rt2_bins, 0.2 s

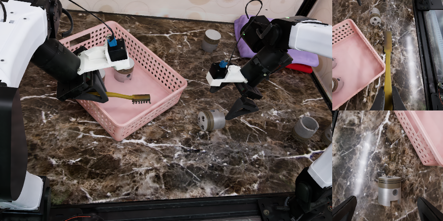R 262 -139 108, -12 48 -87, 98 18 -4, 89. L 195 170 198, 1 -67 -74, -100 -2 1, 10. Camera -251 195 703, 61 -23 -76, -13 -97 19

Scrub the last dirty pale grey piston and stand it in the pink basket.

0 127 128 124 84 120 129 0 128 128 128 128 128 128 255
